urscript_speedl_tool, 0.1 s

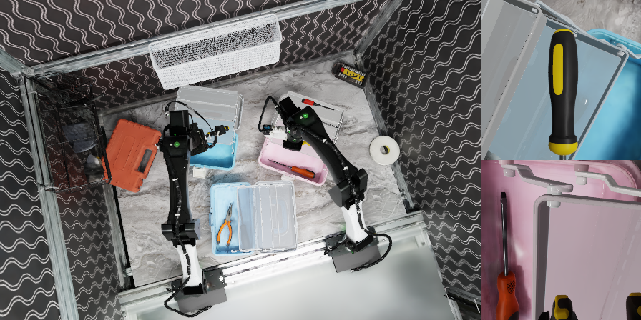R 190 1134 265, 0 100 -7, 26 7 96, 11. L -137 1072 272, 26 90 35, 32 26 -91, 3. Camera 1246, 0 98 17, 100 0 0

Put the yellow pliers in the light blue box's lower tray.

speedl(in_tool([-0.006, -0.013, -0.013, 0.00, 0.00, 0.00]), a=5) # right
rq_move(255) # right
speedl(in_tool([0.000, 0.000, 0.000, 0.00, 0.00, 0.00]), a=5) # left
rq_move(255) # left
